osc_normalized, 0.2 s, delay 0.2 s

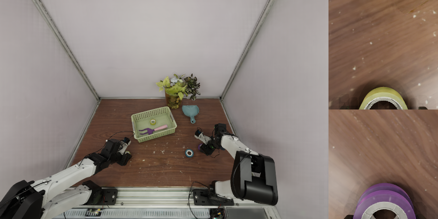R 267 -311 25, 23 24 -94, 71 -71 -1, 53. L 221 199 22, 44 -22 -87, -44 -90 0, 62. Camera -53 -64 794, 65 2 -76, 0 -100 -2

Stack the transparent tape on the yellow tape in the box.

[-0.006, 0.002, 0.019, 0.002, 0.007, -0.003, -0.58, -0.011, 0.002, 0.009, 0.009, 0.013, 0.003, 0.42]
